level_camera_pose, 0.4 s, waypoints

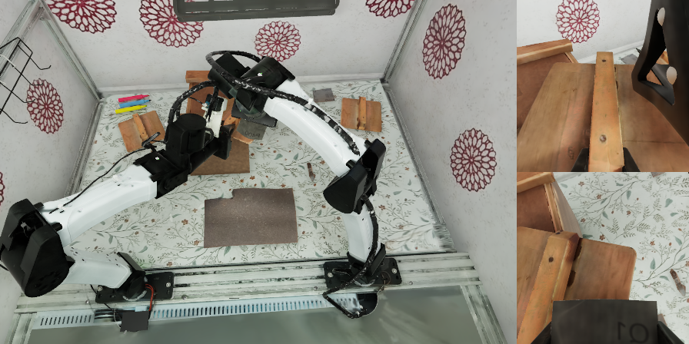R -9 576 541, 7 80 59, 96 11 -26, 63. L -91 606 517, 43 35 83, 89 0 -46, 19. Camera 861, -2 85 53, 100 2 0
R498644385507580559596511474063 L477652379543535583589500454019

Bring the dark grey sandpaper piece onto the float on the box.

R499645387510582557594510469057 L477656379542540581589501454000
